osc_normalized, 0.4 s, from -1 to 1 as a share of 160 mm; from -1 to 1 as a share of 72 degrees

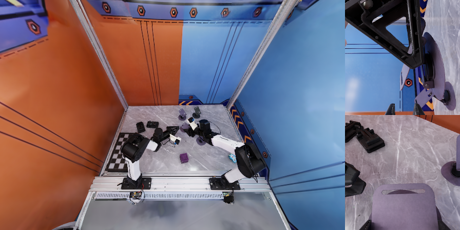R 376 -64 138, 59 65 -48, 73 -68 -3, 59. L 368 14 147, 56 -83 -2, -2 1 -100, 18. Camera -114 55 885, 64 0 -76, 0 -100 0

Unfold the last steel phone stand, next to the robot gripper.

[0.006, 0.003, 0.006, 0.009, -0.007, 0.002, 0.09, 0.000, 0.000, 0.000, 0.000, 0.000, 0.000, 0.62]
